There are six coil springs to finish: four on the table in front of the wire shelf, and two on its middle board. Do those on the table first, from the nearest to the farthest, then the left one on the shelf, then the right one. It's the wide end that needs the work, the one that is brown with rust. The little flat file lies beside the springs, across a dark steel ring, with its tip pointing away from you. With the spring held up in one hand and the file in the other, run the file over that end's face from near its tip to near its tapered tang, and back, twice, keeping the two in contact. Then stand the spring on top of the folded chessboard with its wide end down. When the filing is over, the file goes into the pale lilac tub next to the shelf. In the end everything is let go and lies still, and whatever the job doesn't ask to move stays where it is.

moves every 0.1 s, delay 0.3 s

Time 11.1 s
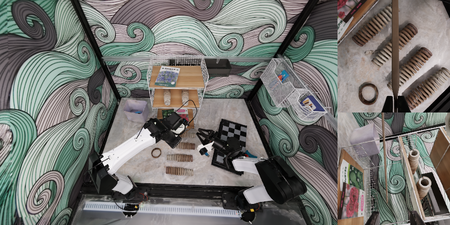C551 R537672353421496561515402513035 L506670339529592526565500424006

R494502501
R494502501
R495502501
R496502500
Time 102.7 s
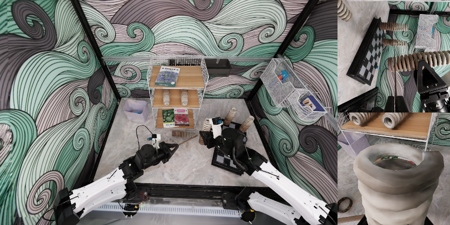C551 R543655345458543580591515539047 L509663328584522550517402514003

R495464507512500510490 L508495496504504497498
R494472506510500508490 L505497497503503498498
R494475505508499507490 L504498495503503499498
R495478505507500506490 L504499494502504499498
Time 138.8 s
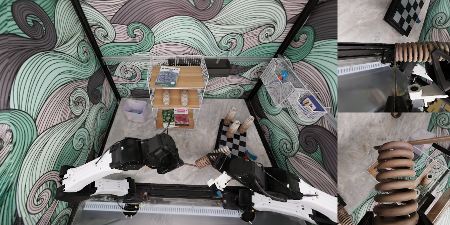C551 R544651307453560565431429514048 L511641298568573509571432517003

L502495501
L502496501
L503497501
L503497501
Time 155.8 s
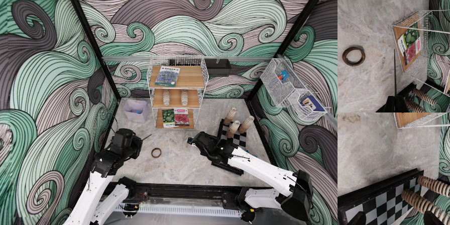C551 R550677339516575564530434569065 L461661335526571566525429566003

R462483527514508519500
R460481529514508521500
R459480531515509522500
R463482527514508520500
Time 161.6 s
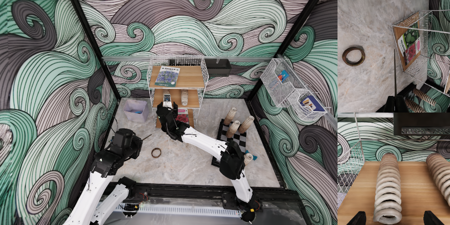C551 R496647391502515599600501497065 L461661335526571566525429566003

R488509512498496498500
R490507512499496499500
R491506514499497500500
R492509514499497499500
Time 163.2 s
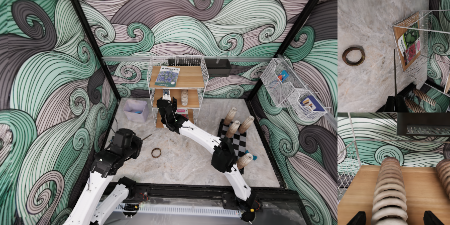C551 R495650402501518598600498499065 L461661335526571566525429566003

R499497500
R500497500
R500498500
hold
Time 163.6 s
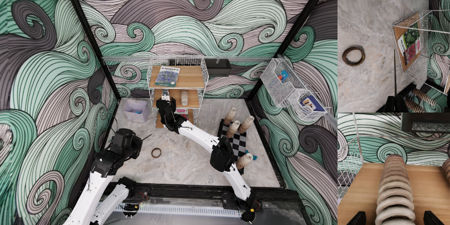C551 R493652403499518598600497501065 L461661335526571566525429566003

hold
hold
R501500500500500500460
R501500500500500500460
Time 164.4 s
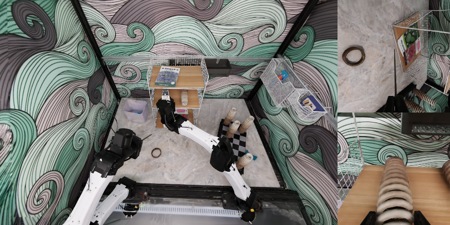C551 R493651403499517599600498501043 L461661335526571566525429566003

R500493496
R500486491
R500479481
R502472472
R503467460
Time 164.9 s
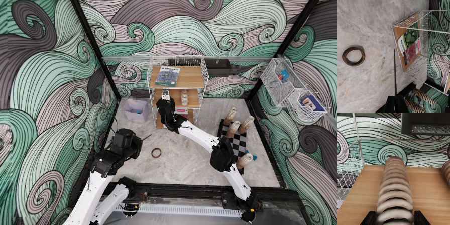C551 R493651403499518598600498501043 L461661335526571566525429566003

R504461449
R504459453503501503490
R506456453503500505490
R510453453504499508490
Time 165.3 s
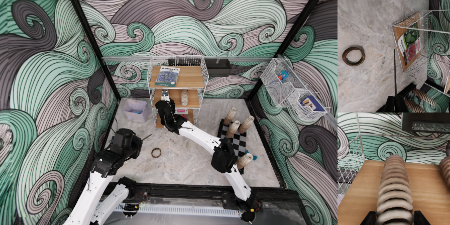C551 R493651398499521598600495502043 L461661335526571566525429566003

R514450450503499509490
R514450461505501510490
R515447466502496513490
R518445470499491516490
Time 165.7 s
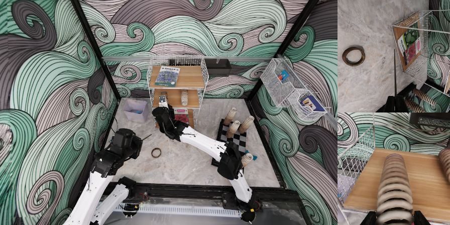C551 R491650385496526596599491507043 L461661335526571566525429566003

R523443472495487518490
R522444473492484519490
R522448476490484521490
R522453477489485520490
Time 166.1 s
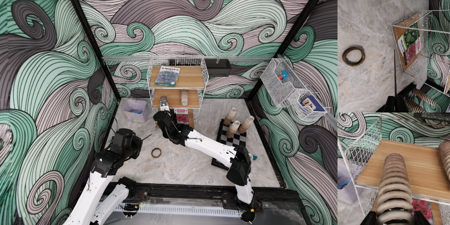C551 R492648375488533593598492516043 L461661335526571566525429566003

R520460472488484520490
R518463467488484519490
R518469461487483519490
R518475458485483517490
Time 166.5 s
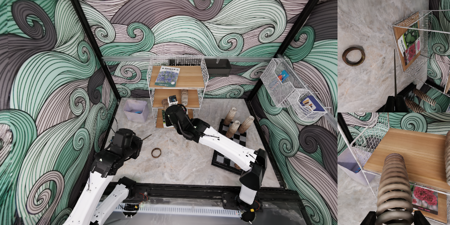C551 R499644369471548583595506530043 L461661335526571566525429566003

R517480457485484517490
R516478458485485517490
R515479458486486517490
R514479458486486517490
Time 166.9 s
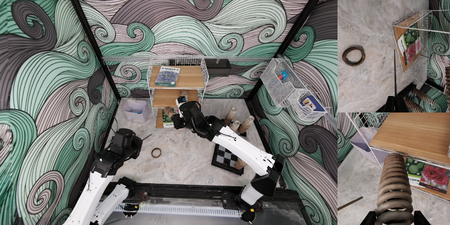C551 R507647359455564563589524539043 L461661335526571566525429566003

R514483459486486517490
R513487460486485517490
R511489460485485517490 L509499489498508502498
R510491460485484517490 L518498477496516503498
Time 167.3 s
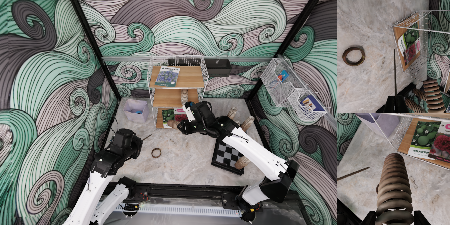C551 R514652349447572544584537540043 L461661335526571566525429566003

R508491459485483518490 L525497468494522505498
R507491458485482518490 L525498464493524505498
R507491456485482519490 L523501463491524506498
R506491455484482520490 L521503463491524507498
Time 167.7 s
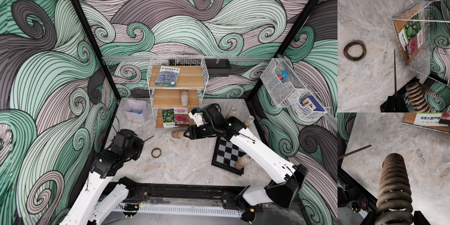C551 R521659340439576522578552534043 L465660332532571562533430563003

R506492454484483522490 L521504462491525507498
R506492453483483523490 L520504462491525507498
R505493452482483524490 L519503462491524507498
R505493451481484524490 L518501462491524507498
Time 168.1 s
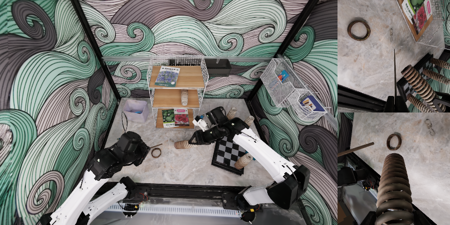C551 R527666331432573500571565527043 L474658321543576548552435555003

R503493453481485524490 L515500463491522507498
R501493456481487523490 L509500467492519507498
R500491462482489522490 L505501471493516506498
R497486471486493520490 L500502479495511505498
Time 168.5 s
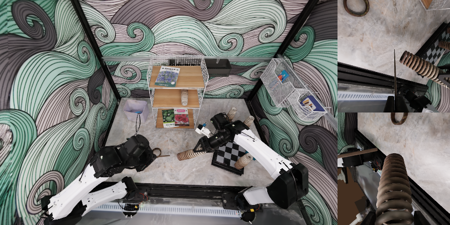C551 R532672321426565480561576520043 L482657310550581530569442542003

R494480479490496518490 L501504483496509504498
R492476483493498516490 L503504486496508504498
R492475485493499515490 L505504487496507504498
R493476486492500513490 L506503489497506503498
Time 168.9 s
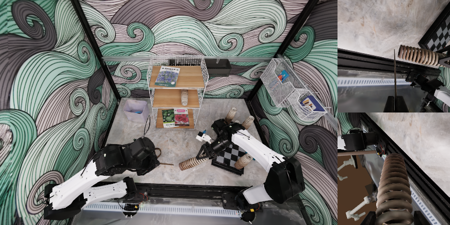C551 R534677314424556466554583517043 L485656303550584519578446533003

R493477486492500513490 L505503489497506503498
R493477486491500513490 L504502490497505502498
R493478487492500512490 L504501491497505502498
R494480490493501511490 L504502492497504502498
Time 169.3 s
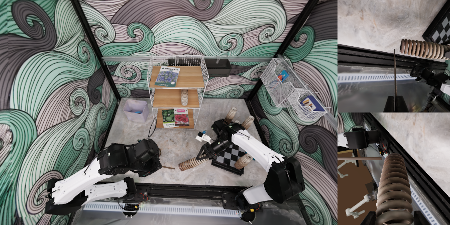C551 R534677314423554465551584518043 L487657300549586513582449528003

R494482494495501509490 L502501493498503501498
R495485496497501508490 L499501495
R496488498499501506490 L498500496
R497492500500501504490 L498501497
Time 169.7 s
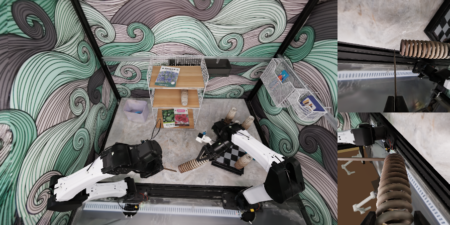C551 R533674311421548462547587514043 L489657299548587510583451525003

R498496501 L499501497
L499501497
R499501502 L498501498
R500502502 L498501498
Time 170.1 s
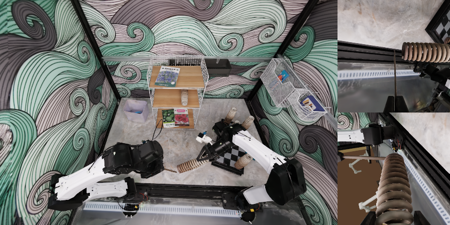C551 R532671310418543462542590512043 L490658298548587509584452524003

R500502502 L498501499
R500502502
R500502501
R500502501
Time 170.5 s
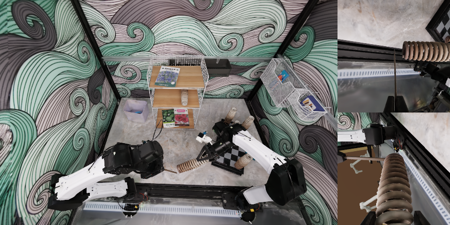C551 R532670310418543462541590512043 L490658298548587508584452524003

hold
hold
hold
hold
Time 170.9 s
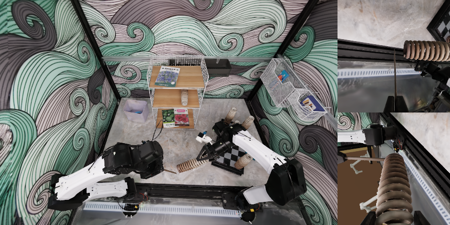C551 R532670310418543462541590512043 L489658297547588508585452524003

L503497505501503500498
L506494509502505501498
L507492511503507501498
L507494510504508501498
L504498506503507501498
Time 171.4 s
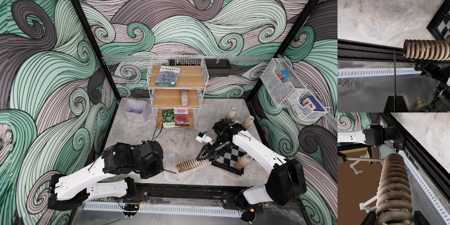C551 R532671311418543463541590512043 L490657298548587508584452523003

L504498503502505500498
L505495502501503499498
L507494502
L508495503
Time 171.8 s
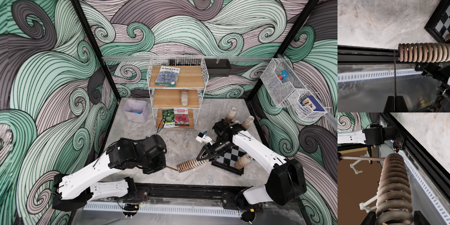C551 R532671311418543463541590512043 L492656301546588507587453518003

L507497502
L506497501
L505497501
L504497502
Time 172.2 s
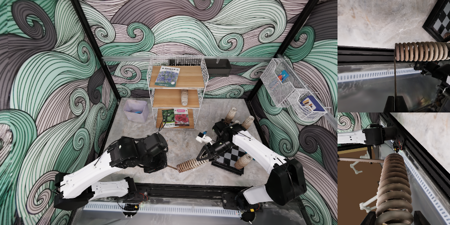C551 R532671311418543463541590512043 L494655301546588506587453517003

L504496502
L504497502
L504497502
L503497502
L503497502
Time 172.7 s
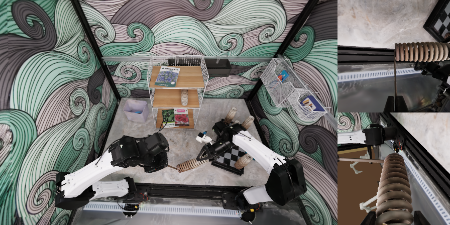C551 R532671311418543463541590512043 L494655301546589506587454517003

L503497502
L503497502
L503497501
L503497501
L503498501
L503498501
L503498501
L503498501
L503498501
L503498501
L503498501
L503498501
L503498501
L502498501
L502498501
L502498501
L502498501
L509509503
L516519504500500500498
L522532506500500501498
R498498500 L525540508500500502498
R498497500 L522536508
R498497500 L520536507500498501498
R498497500 L520538507500498501498
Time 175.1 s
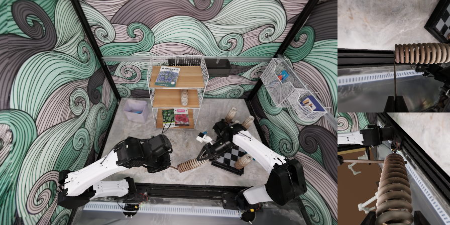C551 R533671311418544463543589512043 L497660302545589506588455515003

R498497500 L517533506
R498497500 L515529506
R498497500 L511524505
R497497500 L507515503
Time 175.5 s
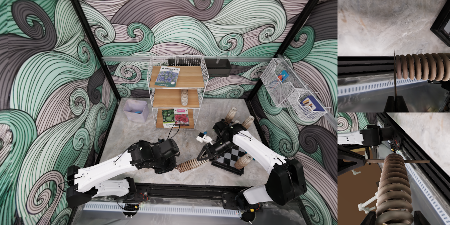C551 R533671311418545463543589512043 L503671304542590506589457514003

R497497500 L504508501
R497497500 L496490499
R498497500 L489477497499498498498
R498497500 L482462494499498497498
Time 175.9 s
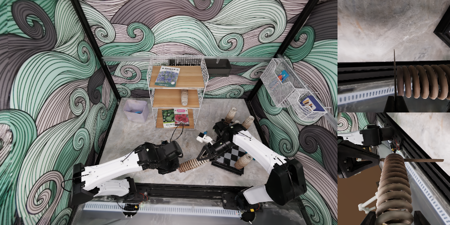C551 R533672311418545463544589512043 L505677305542591506589458514003

L476452492499498496498
R500502500 L473447491500499495498
R501504501 L472448491500499495498
R501504501 L478460492499499496498
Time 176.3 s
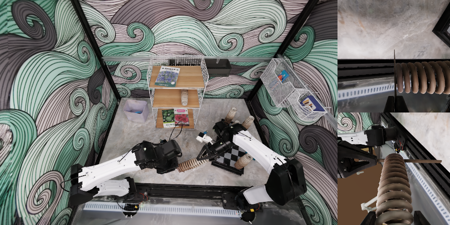C551 R532670311417541463540591510043 L503671304542591506589458514003

R501504501 L484471493499500497498
R501504501 L499497498
R502504501 L512517501498500499498
R502504501 L520532504498500500498
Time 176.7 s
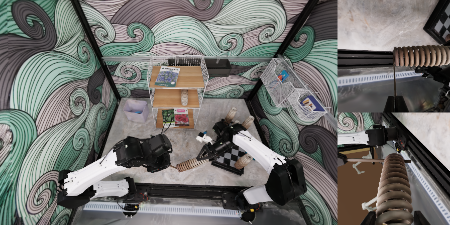C551 R532670311417541463540591510043 L496656302545589508588454515003

R501502501 L524541505498500501498
L522535505
L521536505499499501498
R500498501 L521538506
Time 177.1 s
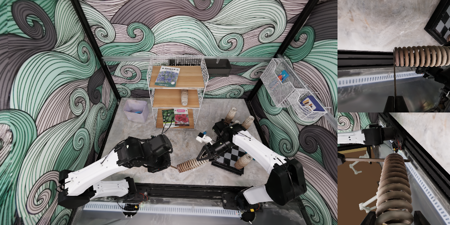C551 R532671311418543463542590512043 L497660303544589507588455515003

R499498501 L518533505499498500498
R499498500 L515528505
R499497500 L512523504
R499497500 L508515503
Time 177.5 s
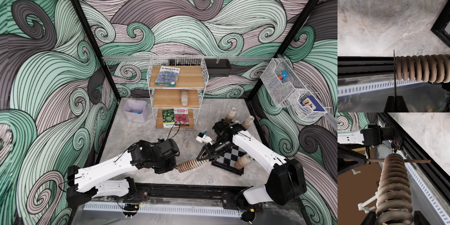C551 R532671311418544463543590512043 L502671304542591506589458514003

R499498500 L506508501
R499498500 L497490499
R499497500 L490476497500499498498
R499498500 L483461494500499497498
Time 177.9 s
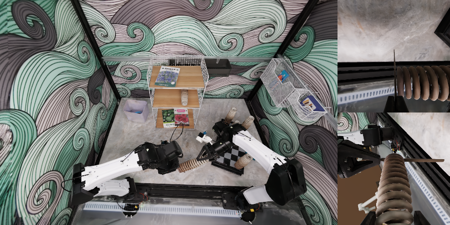C551 R532671311418544463543589512043 L505677305542591506590458515003

L477451492500499495498
R501502500 L475449491500499494498
R502504500 L475452491500499494498
R502504500 L481463493499500496498
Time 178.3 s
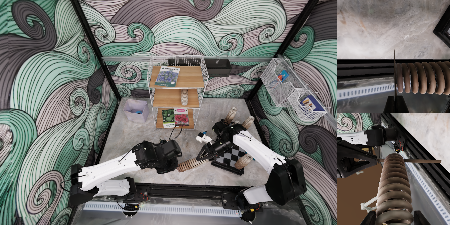C551 R532670311417541463540591511043 L503671304541591506590458515003

R502504500 L486473494499500497498
R502504500 L492485496
R502503500 L496492497
R501502500 L498496497
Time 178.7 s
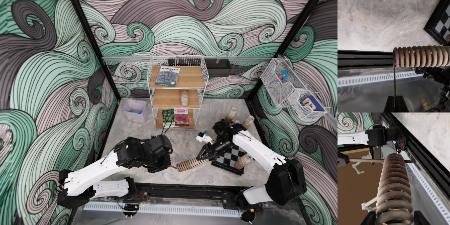C551 R532670311417541463540591511043 L495656302545589508588454515003

L499496498
L499496498
L499496498
L499497498
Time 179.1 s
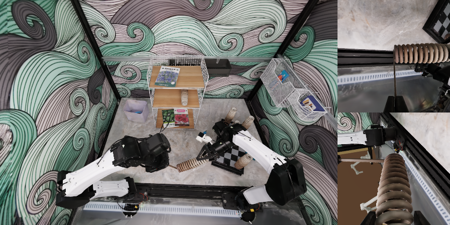C551 R532670311417542463541590511043 L495655302545589508588454515003

L499497498
L499497498
L500498498
hold
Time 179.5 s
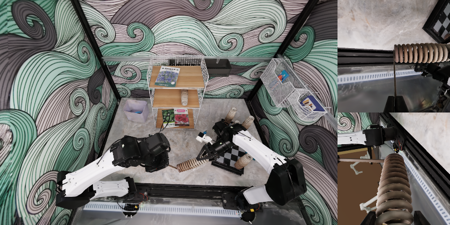C551 R532671311417543463542590511043 L495655302545589507587454516003

L502500500
L502501500
L502501500
L502501500
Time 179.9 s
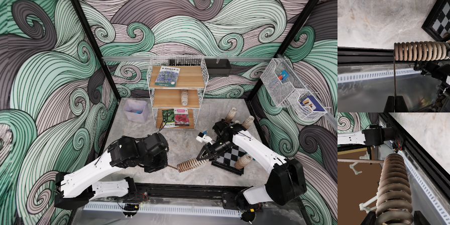C551 R532671311418543463542590512043 L494654301546588507587453516003

L502501500
L502501500
L502500500
L502500500
L502501500
L502501500
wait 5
R510500505505497499490 L493498502501497498498
R521501509510494497490 L484495504501494497498
R524506512516491495490 L485502511503489494498
R523514509520489492490 L486511517504484493498
R519519506522487490490 L484520519503481494498
R516520505522486489490 L482521521503479495498
R516519509523486489490 L479520525504477495498
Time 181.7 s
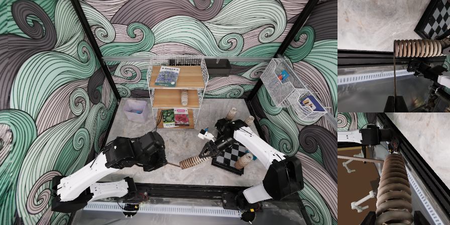C551 R536671315420548465542587524043 L493652303553584511582445519003

R515517512523486489490 L477521525504476497498
R516514515524485489490 L471531523501476501498
R518512516524485489490 L469536522499476503498
R521509516523484488490 L471534515498481506498
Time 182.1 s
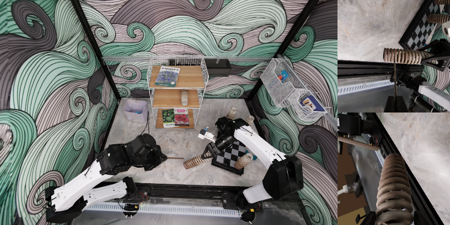C551 R540676317430563467545576547043 L493653310565572525566430528003

R524507515522484487490 L475530507496487509498
R528504514521483486490 L478527501495491512498
R532502512519482485490 L478529498494493513498
R535499511517482484490 L476531497494493514498
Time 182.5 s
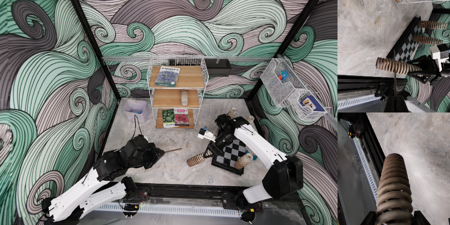C551 R544678321440576473543558569043 L491655316568562539552422535003

R538498510517481484490 L476532496494494515498
R539497511516481483490 L477530495494495514498
R541497512516481483490 L480526493494497513498
R541496514516481483490 L483522492494498511498
